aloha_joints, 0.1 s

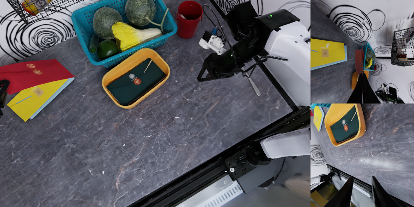R joints -8 89 72 -69 -31 1, 295 -258 163, 13 51 -85, -11 -85 -52, 40. L joints 9 113 88 -13 45 -48, 536 280 218, 68 -60 -42, 15 -45 88, 3. Camera 138 11 743, 26 -14 -96, -48 -88 0
[0.165, 1.965, 1.541, -0.226, 0.787, -0.837, 0.03, -0.135, 1.560, 1.253, -1.199, -0.550, 0.019, 0.43]

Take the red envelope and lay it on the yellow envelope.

[0.208, 2.121, 1.648, -0.272, 0.767, -0.769, 0.00, -0.071, 1.634, 1.282, -1.255, -0.194, 0.015, 0.44]
